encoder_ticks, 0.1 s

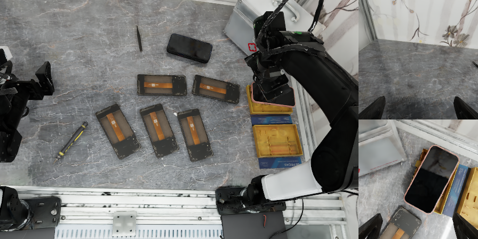R joints 2 93 68 -53 25 69, 330 -362 117, 19 -42 -89, -94 -35 -3, 93. L joints 1 93 12 68 4 -5, 366 294 98, 97 -7 -23, -5 -99 10, 94. Camera -8 10 707, 34 -17 -93, -6 -99 15
2067,3105,2822,1444,2335,2836,93,2062,3102,2184,2817,2090,1992,94

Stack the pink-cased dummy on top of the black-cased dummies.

2035,3166,2868,1392,2388,2947,94,2062,3102,2184,2817,2090,1992,94
